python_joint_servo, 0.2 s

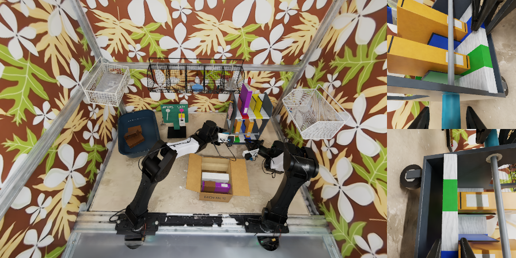R joints -16 116 39 62 -58 -96, 430 -281 80, 72 67 -16, 21 0 98, 19. L joints -42 126 91 12 12 63, 446 -141 136, 52 -75 -41, -63 -2 -77, 37. Camera -130 44 880, 63 0 -77, 1 -100 1
right.servo_j([-0.286, 2.033, 0.676, 1.082, -1.010, -1.672])
right.gripper.move(0.019)
left.servo_j([-0.725, 2.201, 1.586, 0.211, 0.213, 1.099])
left.gripper.move(0.037)

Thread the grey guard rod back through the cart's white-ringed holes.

right.servo_j([-0.290, 2.035, 0.672, 1.091, -1.001, -1.667])
right.gripper.move(0.040)
left.servo_j([-0.713, 2.084, 1.445, 0.221, 0.231, 1.108])
left.gripper.move(0.038)
